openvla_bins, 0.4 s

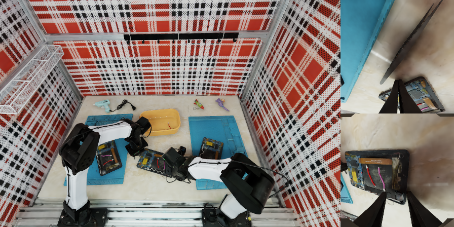R 5 289 871, -27 34 90, 91 41 12, 42. L -168 221 944, 3 67 74, 80 -46 38, 0. Camera 873, -2 -65 -76

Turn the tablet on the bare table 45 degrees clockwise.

131 118 115 135 121 133 126 121 115 116 138 134 123 0
